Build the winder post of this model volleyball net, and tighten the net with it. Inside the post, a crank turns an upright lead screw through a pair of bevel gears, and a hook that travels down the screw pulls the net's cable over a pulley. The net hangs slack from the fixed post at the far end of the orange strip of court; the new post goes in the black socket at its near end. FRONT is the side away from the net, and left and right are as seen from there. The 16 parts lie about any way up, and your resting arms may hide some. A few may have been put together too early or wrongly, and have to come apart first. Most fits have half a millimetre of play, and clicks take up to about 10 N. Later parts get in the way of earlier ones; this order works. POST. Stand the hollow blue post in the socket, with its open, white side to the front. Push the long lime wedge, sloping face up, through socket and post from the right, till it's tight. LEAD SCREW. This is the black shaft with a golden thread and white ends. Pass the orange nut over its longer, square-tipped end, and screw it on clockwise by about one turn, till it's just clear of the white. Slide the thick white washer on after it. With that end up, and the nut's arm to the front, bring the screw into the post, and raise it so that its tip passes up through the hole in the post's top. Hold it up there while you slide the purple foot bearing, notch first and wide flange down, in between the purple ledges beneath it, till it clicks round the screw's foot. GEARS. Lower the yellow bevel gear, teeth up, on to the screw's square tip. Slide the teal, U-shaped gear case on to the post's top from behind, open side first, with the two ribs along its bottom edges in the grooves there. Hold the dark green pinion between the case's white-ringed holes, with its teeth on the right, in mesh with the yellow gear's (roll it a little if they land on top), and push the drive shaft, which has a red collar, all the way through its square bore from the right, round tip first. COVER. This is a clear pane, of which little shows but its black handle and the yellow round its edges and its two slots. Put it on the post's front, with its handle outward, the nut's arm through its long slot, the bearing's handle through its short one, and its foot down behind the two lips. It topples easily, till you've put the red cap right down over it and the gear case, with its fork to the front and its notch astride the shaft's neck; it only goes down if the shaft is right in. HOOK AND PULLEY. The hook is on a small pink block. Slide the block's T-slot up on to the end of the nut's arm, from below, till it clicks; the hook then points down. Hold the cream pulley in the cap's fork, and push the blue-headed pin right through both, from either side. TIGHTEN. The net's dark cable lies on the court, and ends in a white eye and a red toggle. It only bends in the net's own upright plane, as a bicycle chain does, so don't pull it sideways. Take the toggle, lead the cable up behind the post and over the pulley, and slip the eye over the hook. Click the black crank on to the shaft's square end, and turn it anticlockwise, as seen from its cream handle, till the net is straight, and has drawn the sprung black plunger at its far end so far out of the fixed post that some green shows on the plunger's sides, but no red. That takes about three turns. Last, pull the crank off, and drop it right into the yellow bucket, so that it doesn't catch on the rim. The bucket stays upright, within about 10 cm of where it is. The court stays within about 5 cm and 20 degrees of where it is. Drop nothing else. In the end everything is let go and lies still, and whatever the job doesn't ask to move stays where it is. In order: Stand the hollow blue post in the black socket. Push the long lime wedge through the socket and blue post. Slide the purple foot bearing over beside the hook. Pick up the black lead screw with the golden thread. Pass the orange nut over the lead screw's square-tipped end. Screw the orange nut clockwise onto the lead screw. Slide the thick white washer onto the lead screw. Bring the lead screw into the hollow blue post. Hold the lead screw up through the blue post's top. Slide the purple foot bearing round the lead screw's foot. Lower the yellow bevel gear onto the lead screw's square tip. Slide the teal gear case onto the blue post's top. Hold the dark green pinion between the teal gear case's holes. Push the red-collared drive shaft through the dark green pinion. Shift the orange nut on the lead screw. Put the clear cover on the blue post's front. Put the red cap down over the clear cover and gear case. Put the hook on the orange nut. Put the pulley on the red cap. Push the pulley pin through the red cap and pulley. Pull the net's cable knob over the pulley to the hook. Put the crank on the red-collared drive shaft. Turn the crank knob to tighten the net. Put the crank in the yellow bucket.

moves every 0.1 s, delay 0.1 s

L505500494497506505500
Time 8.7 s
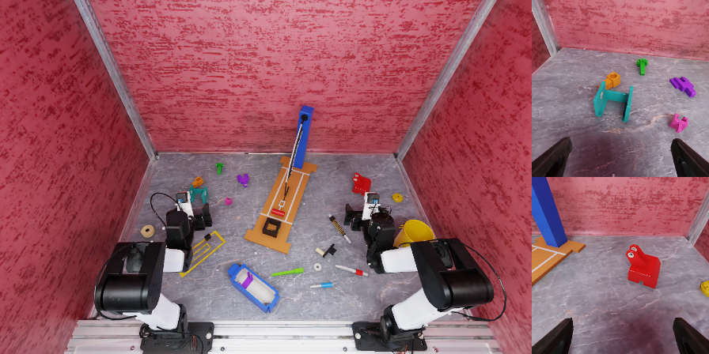C550 R587698382505530595600495496089 L437699381498532595600492505090

L511500488495511511500
L517498483493516516500
L521497481493520518500
L522500481491521519500
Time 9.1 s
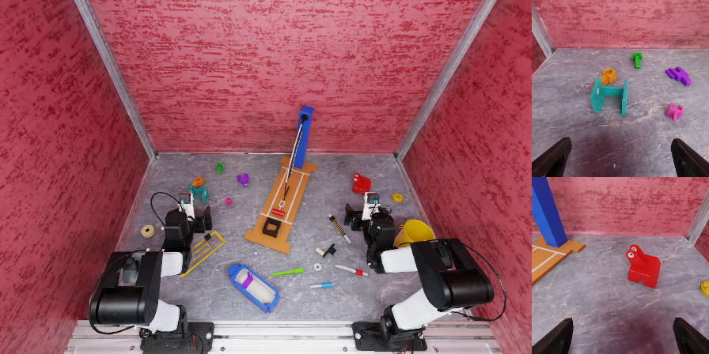C550 R587698382505530595600495496089 L439697377503536593600502495090

L522505479489522520500
L523506479489523520500
L523502480490523520500
L523499482491523520500
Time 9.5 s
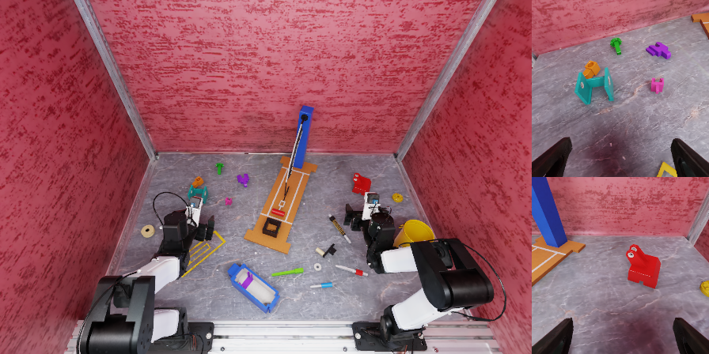C550 R587698382505530595600495496089 L444699371514548587595518475090

L523497482491523520500
L522497481491523520500
L521498480491522520500
L520498479491522520500
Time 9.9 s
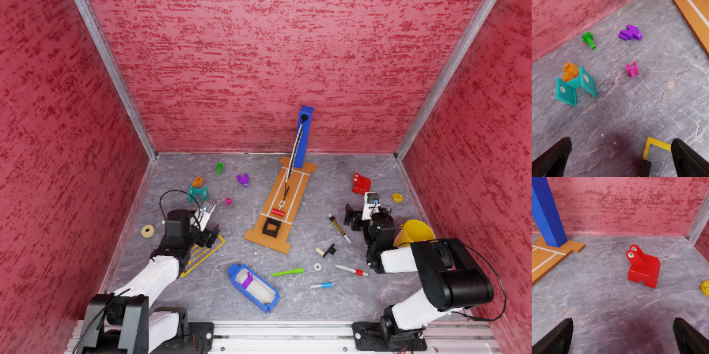C550 R587698382505530595600495496089 L450699366520557579585530456090

L519497478491522519500
L518497478492522519500
L517496478492521519500
L516496478492521520500
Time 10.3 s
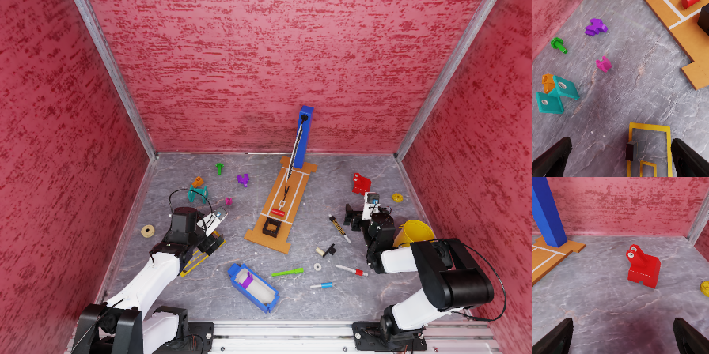C550 R587698382505530595600495496089 L457699359526570567564539434090

L515495479492520520500
L513495479492520520500
L512496478492519520500
L511498478491519521500
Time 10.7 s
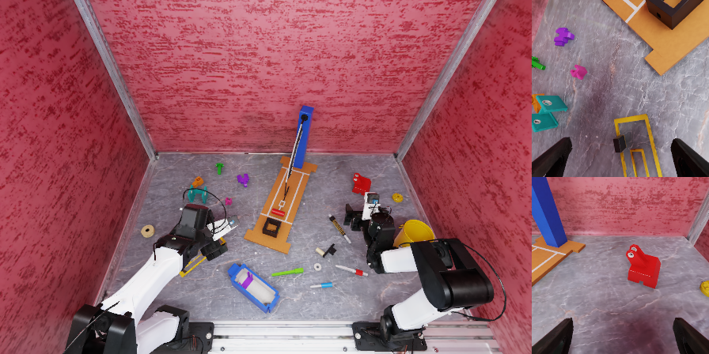C550 R587698382505530595600495496089 L462698354526578557544543421090

L511500477491519521500
L510500478491519521500
L509499477491518520500
L509498478491518520500
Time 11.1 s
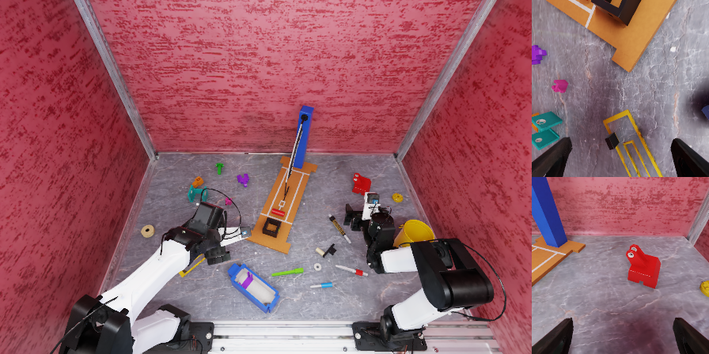C550 R587698382505530595600495496089 L468698348521587545518542411090

L509498477491518520500
L510498476491519521500
L510499474491519521500
L511499471491518521500
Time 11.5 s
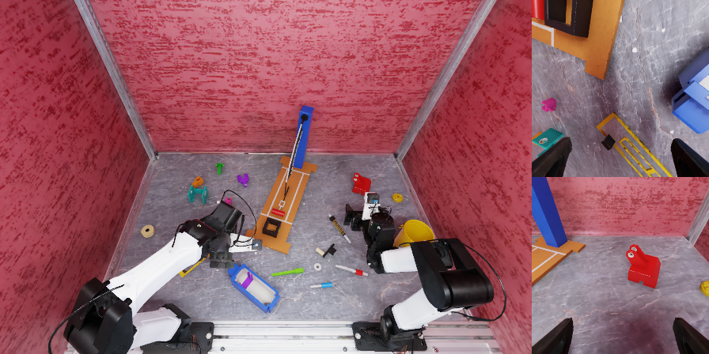C550 R587698382505530595600495496089 L473698342512593534492535407090

L512499468491518521500
L514500465491517521500
L514500462491517521500
L506499473494510516500
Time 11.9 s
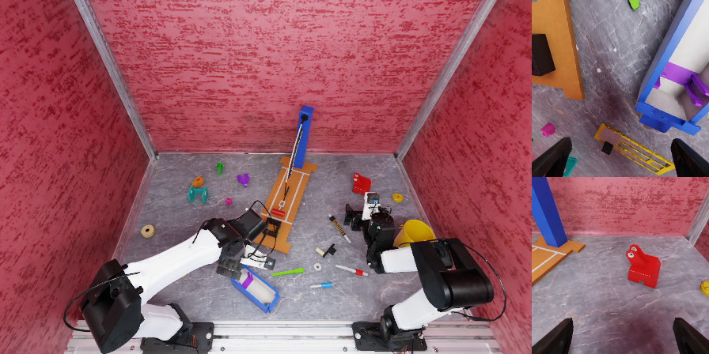C550 R587698382505530595600495496089 L481699332501597524465523409090

L505499472494508515500
L507498472495508514500
L508498473495508513500
L507504475495507512500
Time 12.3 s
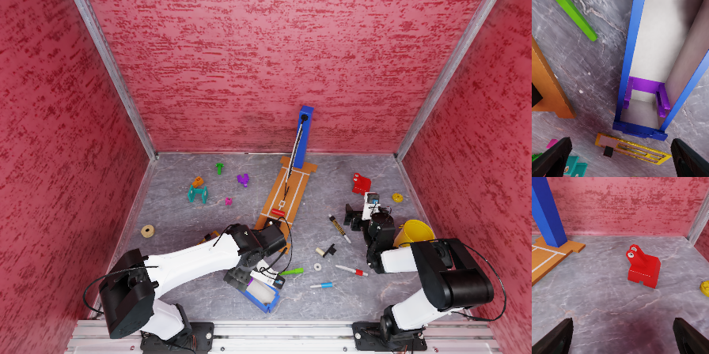C550 R587698382505530595600495496089 L487700323492598520450513415090

L501507481496505512500
L500509484496504511500
L500507487497504509500
L500502491498502507500
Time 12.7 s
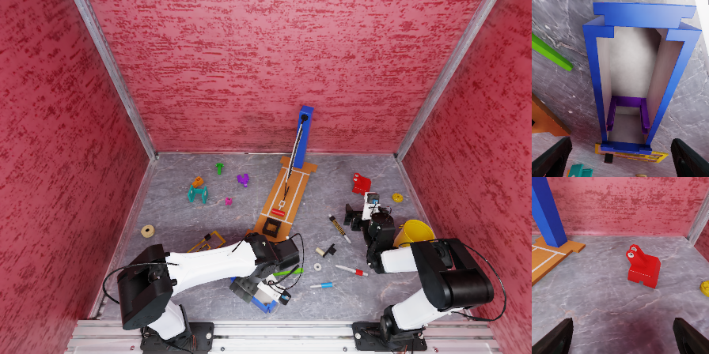C550 R587698382505530595600495496089 L490703317484597517442504419090

L497502495499500505500
L495502498499499504500
L493504500499499503500
L493507501500499503500
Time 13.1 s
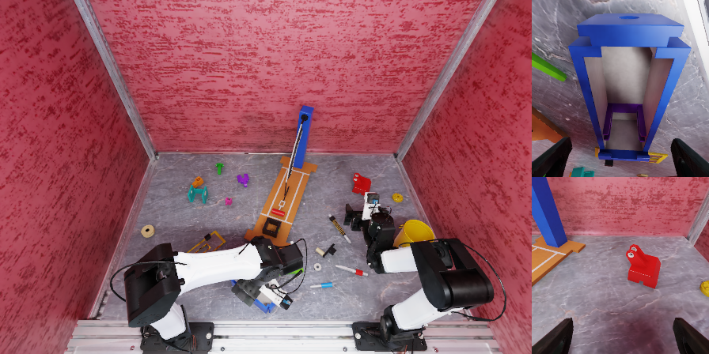C550 R587698382505530595600495496089 L491705316482597516440502420090

L492509500499499503500
L491509500499499504500
L492506500499499504500
L492504500499499504500
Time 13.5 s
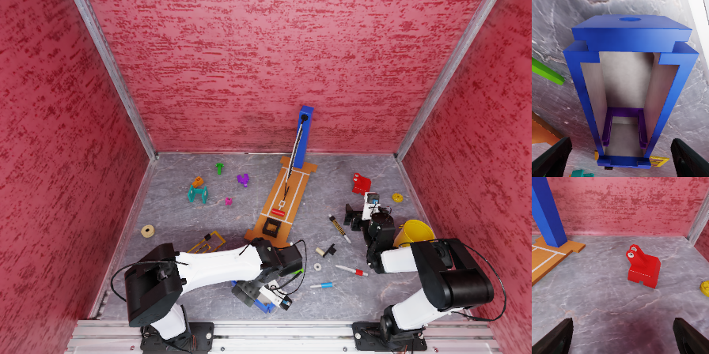C550 R587698382505530595600495496089 L491707316482597516440503420090

L492503499499500504500
L491502499499500504500
L491502499499499504500
L491502499499499504500
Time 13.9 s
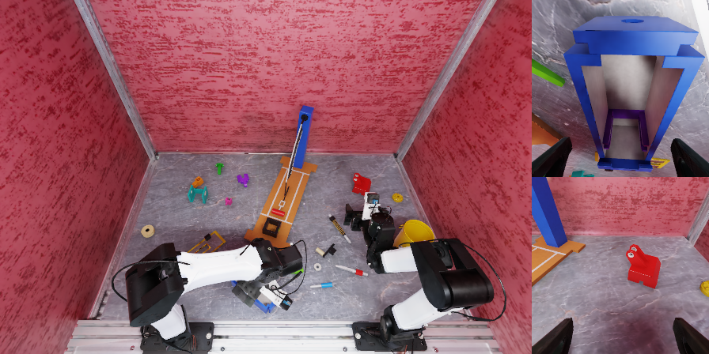C550 R587698382505530595600495496089 L491707316483597516440503420090

L492501499499500504500
L492501499499500503500
L494500499
L496500499
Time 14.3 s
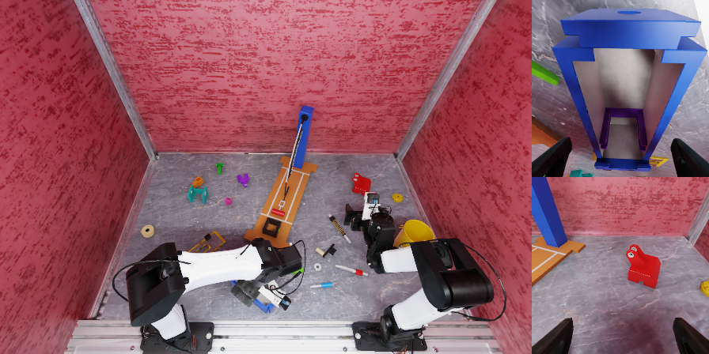C550 R587698382505530595600495496089 L490708316480597516441501419090

L498499499
hold
hold
hold
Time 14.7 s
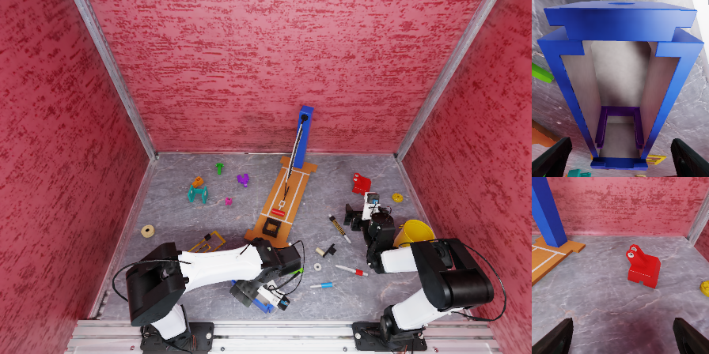C550 R587698382505530595600495496089 L489708316479597515441500419090

hold
L499506502
L498512503
L499515504
L503514506
L505513506
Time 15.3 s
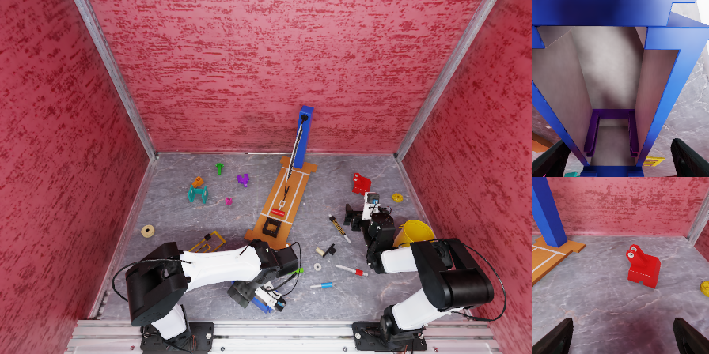C550 R587698382505530595600495496089 L486711316478596514441498419090

L505513506
L505512505
L505509505
L505509505
